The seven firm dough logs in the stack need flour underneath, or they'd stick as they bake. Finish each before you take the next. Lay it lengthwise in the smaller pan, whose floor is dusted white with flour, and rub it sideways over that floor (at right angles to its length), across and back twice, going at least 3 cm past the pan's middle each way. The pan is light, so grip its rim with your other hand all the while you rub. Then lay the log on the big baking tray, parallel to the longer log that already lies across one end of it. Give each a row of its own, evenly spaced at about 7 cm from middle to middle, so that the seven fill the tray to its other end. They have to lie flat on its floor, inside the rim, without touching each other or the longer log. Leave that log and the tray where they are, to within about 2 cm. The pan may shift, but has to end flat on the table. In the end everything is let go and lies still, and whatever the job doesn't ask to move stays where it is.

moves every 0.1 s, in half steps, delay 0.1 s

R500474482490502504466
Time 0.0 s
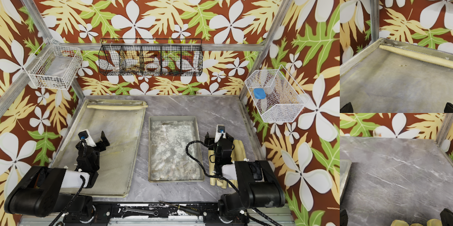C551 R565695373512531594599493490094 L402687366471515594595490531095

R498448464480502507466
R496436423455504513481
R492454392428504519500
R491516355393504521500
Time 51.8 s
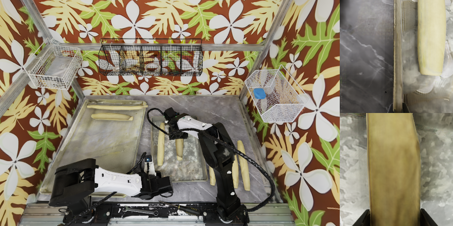C551 R513715380512595529599487501047 L477714327498574568600495508009

R347534455481500512490 L494508500
R374534452479498516490 L503510497
R399536451476500519490 L507508499
R443518446483498520490 L516502499499506499492
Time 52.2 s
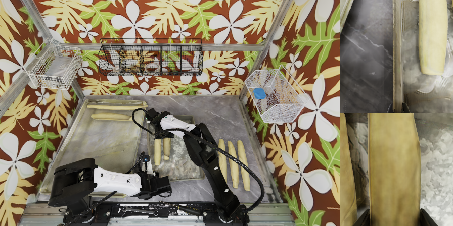C551 R497715380516594529598483500047 L474714327494574567599498511009

R478500442490496519490 L521496503500506497492
R480502442489492518522 L527490503500506494492
R479504444486492515522 L531482504500506494492
R478504458487492509520 L534480505502506493534
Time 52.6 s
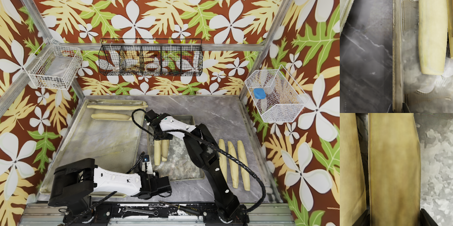C551 R496715378513595530599487499057 L474714327494574567599498511009

R472510460487492512500 L537478505500506492534
R468456470491492514500 L543456509507500483524
R460400479495492518500 L559438512507496469500
R505374458496496514500 L559412514510494464500
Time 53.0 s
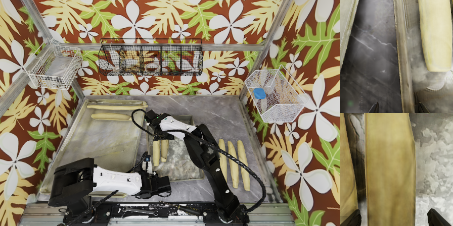C551 R494714377512595529599488500067 L471713326488577563599511505041

R554362438498498510500 L561388517515492460500
R630404405501504504486 L574368546517490453500
R670456393504508502486 L580364571517488453500
R690494397508510503492 L592400614509488457526
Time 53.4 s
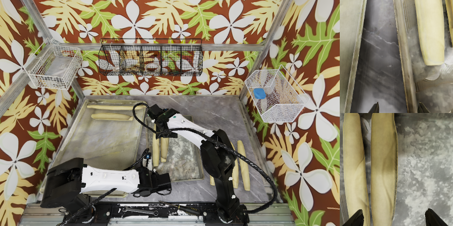C551 R502695367505595532600495500058 L471704324487580559599515501041

R679498417517508507500 L594436647505488463526
R664492431524506508500 L603452665500492465513
R656488435526504508500 L610456670500496465500
R633490445521500505500 L611442669505498461500
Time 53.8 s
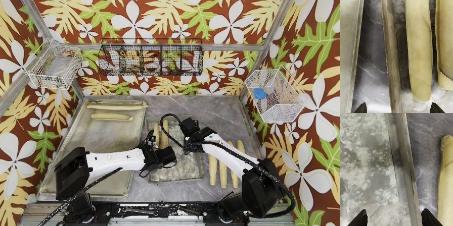C551 R534694350507592539599497489054 L476701341484587548599516502066

R610494452514496504500 L610432670508496461500
R557502473507490502500 L588438628516494464500
R521510484500488500500 L569446589523492466500
R495514491496486501500 L551450557527490470500
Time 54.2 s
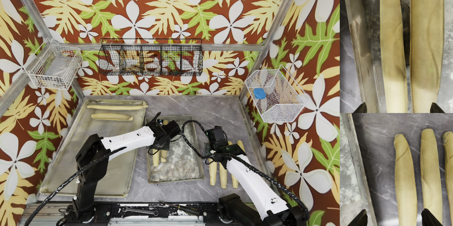C551 R553691344508587548599501483054 L484699358489592537599513499066

R492514494496488501500 L557448554533488468500
R495514494496492501500 L558444561537484467500
R495514494496492501500 L560444564539484465500
R496512496496494501500 L558444564537484467500
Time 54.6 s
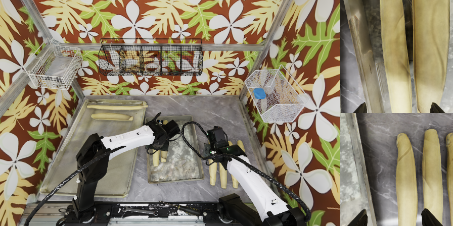C551 R552692344506588548599501487054 L483700357488593534599514496066

R497506497 L554450559536484468500
R499504499 L545458551530486470500
L538470539522490477500
L531474529517494480500
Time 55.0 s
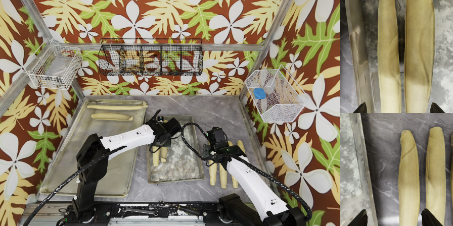C551 R551692343504588547599501490054 L486696362492590542600508502066

L527478521512498484500
L521484514508500488500
L514490509506502492500
L510494505
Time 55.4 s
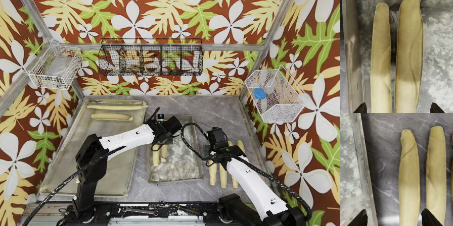C551 R551693343504588547600501490054 L489694365496588547600501505066

L504500502
L499504499
L497504497
L496506496
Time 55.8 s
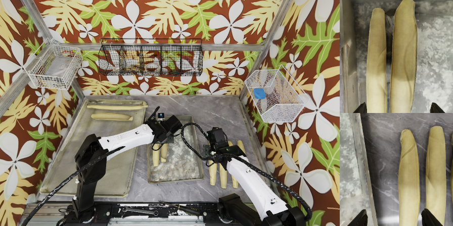C551 R552693343504588547599501490054 L491693366499587549600499505066

L496504496
L496506496
L496506496
L496504496
L497504497
L497502497
L497502497
L503500516496500501500
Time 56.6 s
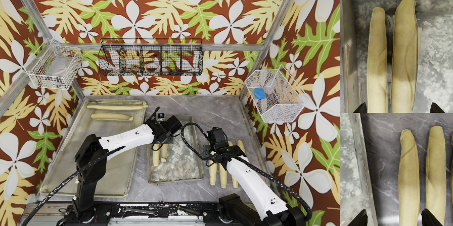C551 R552693343504588547599501490054 L490693365498587549600499504066

L508498533491502502500
L511498533492500500500
L506516524491500502500
L494534505488500505500
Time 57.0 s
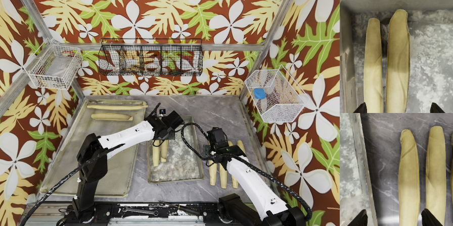C551 R552693343504588547599501490054 L492689369501587550600497503066

L497534500490500507500
L500530503493500504500
L501530504493500504500
L501524504494500503500
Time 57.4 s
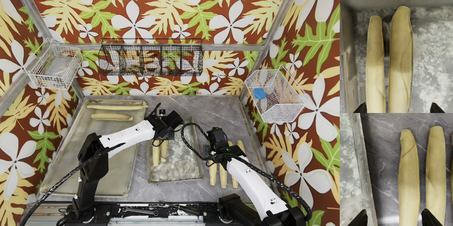C551 R552693343504588547599501490054 L492691368499588547600499503066

L501512504
L501498504
L503494503
L501496501
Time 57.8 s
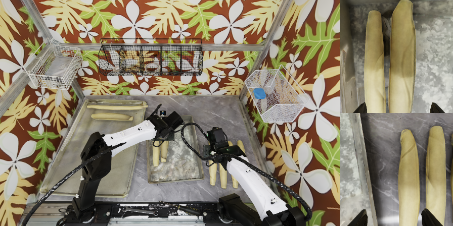C551 R552693343504588547599501490054 L492693369498589545600501503066

hold
hold
L477532499486498502481
L452566495471498504481
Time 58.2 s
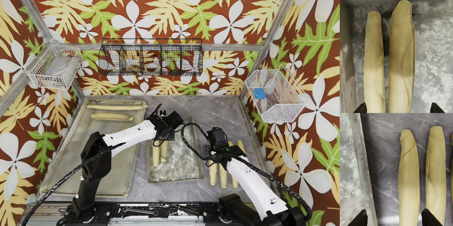C551 R552693343504588547599501490054 L492693369499589545600500503062

L429596496459498505490
L418618490450498504500
L444612483459502502500
L471598477473504500500
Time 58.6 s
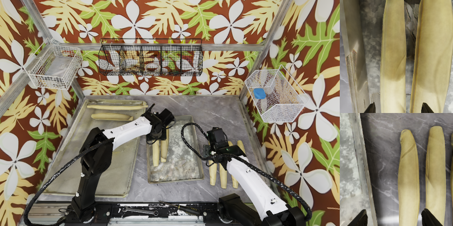C551 R552693343504588547599501490054 L480705371496596529600502507049

L497572479485506498500
L511554485495506497500
L510546491497504497500
L504550486
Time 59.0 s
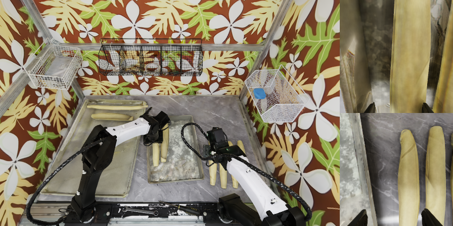C551 R552693343504588547599501490054 L478713371497598522600502507049

L499548484494502503460
L495548483494502505460
L485544481492502510466
L483544478491502511466
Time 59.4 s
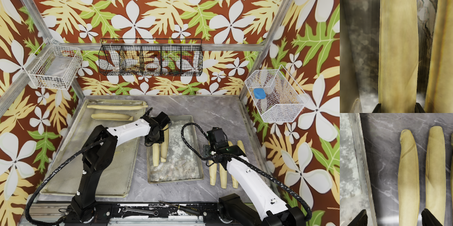C551 R552693343504588547599501490054 L480714371501597524600498506035

L483544478491502511467
L483544478491502511490
L495482491498502504490
L507422505506502497490
L503378506507500496490
L503342506509498495490
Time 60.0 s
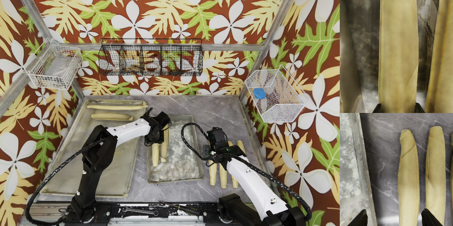C551 R552693343504588547599501490054 L480712371500597522600499505034

L465342521510476493490
L422354530507456493490
L375400543504430496490
L343442558501412499490
